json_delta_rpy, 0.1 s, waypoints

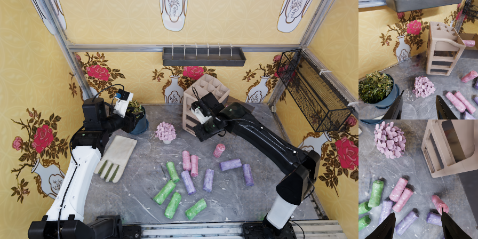R 342 -56 250, 45 17 -88, 52 -85 10, 61. L 367 216 345, 77 -54 -35, -57 -82 0, 45. Camera -140 63 885, 65 -2 -76, -2 -100 1

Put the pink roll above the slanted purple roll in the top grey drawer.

{"right": {"position": {"x": -18.1, "y": 39.5, "z": 12.4}, "rotation": {"roll": 1.8, "pitch": -1.1, "yaw": -8.2}, "grip": 0.68}, "left": {"position": {"x": 0.6, "y": 0.5, "z": 0.7}, "rotation": {"roll": 0.0, "pitch": 0.2, "yaw": 0.2}}}
